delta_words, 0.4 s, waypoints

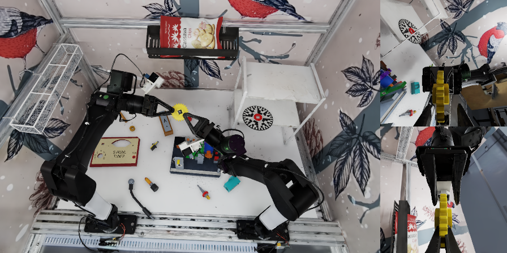R -12 588 421, -77 -44 45, 17 -83 -52, 8. L -68 567 429, 98 21 -7, 14 -84 -52, 29. Camera 932, 0 84 54, 100 0 0

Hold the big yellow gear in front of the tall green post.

R tipaway 0 close 8 L right 4 away 6 tipaway 2 ccw 2 tipleft 1 close 1
